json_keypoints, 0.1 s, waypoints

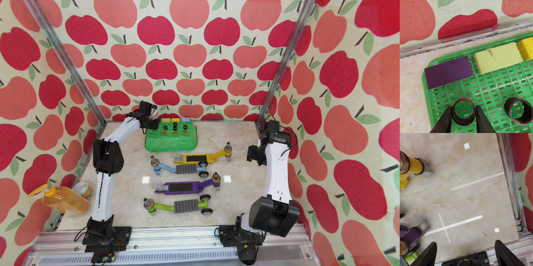R 257 -379 222, 23 -7 -97, -28 -96 0, 65. L 588 166 112, 57 -14 -81, -24 -97 1, 27. Camera -142 -90 879, 66 -3 -75, -2 -100 2
{"right": {"points": [229.8, -370.6, 338.2, 269.4, -337.8, 221.6, 245.2, -419.5, 221.6]}, "left": {"points": [519.6, 183.7, 209.0, 582.6, 143.7, 112.1, 593.6, 189.2, 111.8]}}

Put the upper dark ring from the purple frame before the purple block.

{"right": {"points": [230.0, -369.3, 337.7, 269.9, -336.5, 221.2, 245.3, -418.8, 221.2]}, "left": {"points": [522.7, 188.3, 212.0, 590.2, 154.2, 117.0, 598.1, 189.5, 116.9]}}
